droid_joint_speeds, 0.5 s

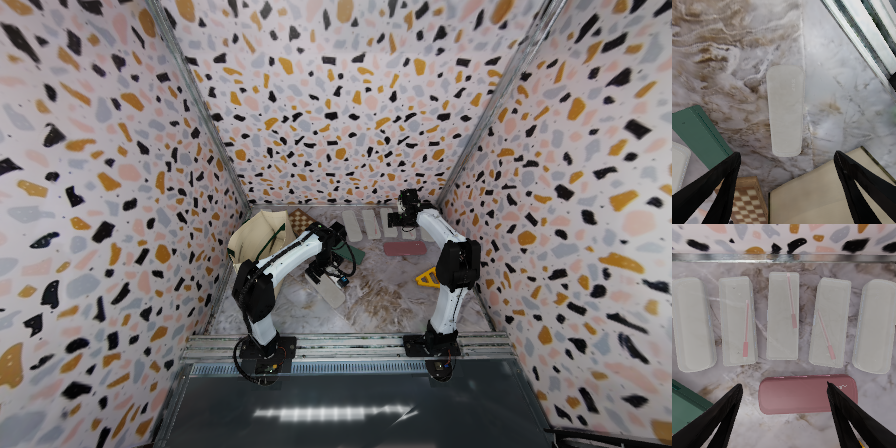R joints 7 115 100 -46 4 6, 495 -252 139, 48 -1 -88, 0 -100 1, 88. L joints -40 100 88 -80 6 97, 225 91 145, -8 -6 -100, -68 74 1, 93. Camera -131 66 885, 64 -2 -77, -1 -100 1

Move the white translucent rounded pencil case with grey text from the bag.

[-0.32, -0.28, -0.22, -0.10, -0.20, -0.31, 0.06, -0.46, 0.04, -0.40, 0.42, -0.35, -0.45, 0.00]
